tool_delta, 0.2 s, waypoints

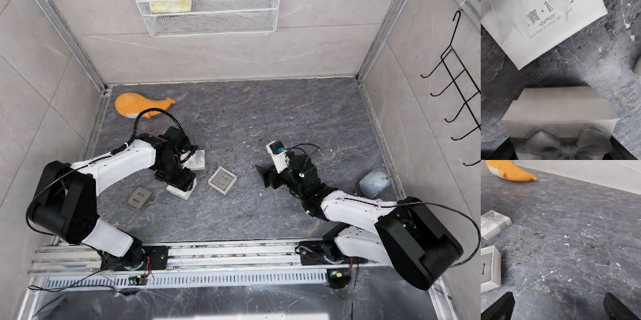R 78 737 403, -52 43 74, 82 1 57, 83. L -221 787 348, 7 100 0, 90 -6 -43, 73. Camera 829, -2 87 49, 100 2 0

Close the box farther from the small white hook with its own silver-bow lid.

R500500500500500500502 L500495515508495498498
